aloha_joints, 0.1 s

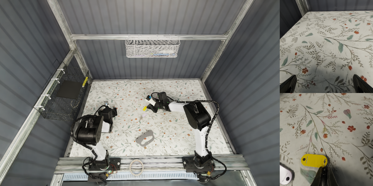R joints 26 124 73 3 -30 -25, 422 -2 15, 29 70 -65, 90 -43 -6, 9. L joints -3 100 24 50 -18 -2, 393 340 41, 86 27 -44, 25 -96 -12, 95. Camera -104 78 900, 61 -1 -79, -2 -100 0
[-0.045, 1.751, 0.413, 0.868, -0.317, -0.027, 1.00, 0.455, 2.163, 1.270, 0.047, -0.526, -0.442, 0.10]

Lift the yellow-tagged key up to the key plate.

[-0.045, 1.751, 0.413, 0.868, -0.317, -0.027, 1.00, 0.455, 2.162, 1.270, 0.048, -0.526, -0.442, 0.00]
